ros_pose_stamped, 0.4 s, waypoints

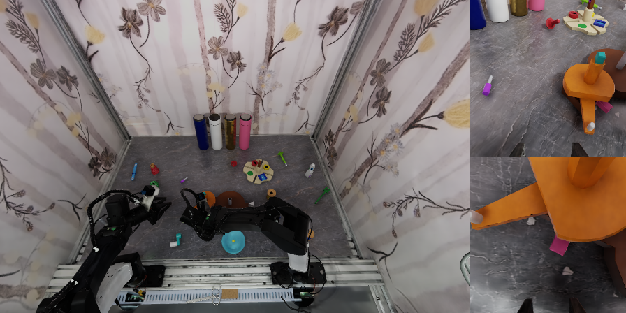R 201 52 47, 48 17 -86, 33 -94 0, 26. L 247 216 123, 65 -65 -39, -68 -73 8, 34. Camera -141 -59 877, 64 -1 -77, -2 -100 0
right_pose: {position: {x: 0.2008, y: 0.0524, z: 0.0472}, orientation: {x: -0.951, y: -0.163, z: -0.259, w: 0.045}}
right_gripper: {position: 0.0260}
left_pose: {position: {x: 0.2475, y: 0.2164, z: 0.1227}, orientation: {x: 0.784, y: -0.282, z: 0.501, w: 0.233}}
left_gripper: {position: 0.0336}

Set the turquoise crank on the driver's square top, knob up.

right_pose: {position: {x: 0.1670, y: 0.0555, z: 0.0571}, orientation: {x: -0.903, y: -0.342, z: -0.200, w: 0.164}}
right_gripper: {position: 0.0265}
left_pose: {position: {x: 0.2475, y: 0.2164, z: 0.1227}, orientation: {x: 0.784, y: -0.283, z: 0.501, w: 0.233}}
left_gripper: {position: 0.0339}
